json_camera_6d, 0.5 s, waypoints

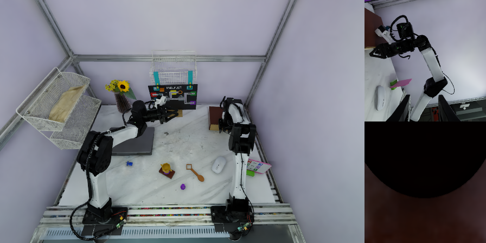R 278 65 1037, 0 66 75, 100 5 -4, 49. L -35 -48 822, 99 -14 4, -3 -47 -88, 32. Camera 881, 1 -63 -78
{"right": {"position": [0.278, 0.065, 1.037], "rotation": [0.067, -0.750, 0.658, 0.998, 0.053, -0.041], "gripper": 0.049}, "left": {"position": [-0.035, -0.048, 0.822], "rotation": [-0.142, -0.870, 0.472, -0.026, -0.474, -0.880], "gripper": 0.032}}

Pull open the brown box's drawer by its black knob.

{"right": {"position": [0.277, 0.055, 1.029], "rotation": [0.067, -0.773, 0.631, 0.998, 0.054, -0.040], "gripper": 0.050}, "left": {"position": [-0.035, -0.048, 0.822], "rotation": [-0.142, -0.871, 0.471, -0.027, -0.472, -0.881], "gripper": 0.032}}
